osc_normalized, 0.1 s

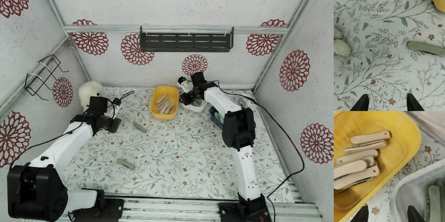R 558 -67 104, 46 43 -77, 67 -74 -1, 49. L 349 288 146, 58 -2 -81, -33 -92 -22, 45. Camera -102 6 792, 63 3 -77, 3 -100 -1

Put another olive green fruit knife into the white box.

[-0.042, 0.078, 0.014, -0.002, -0.003, 0.009, -0.02, -0.009, 0.003, 0.000, 0.000, 0.000, 0.000, 0.04]
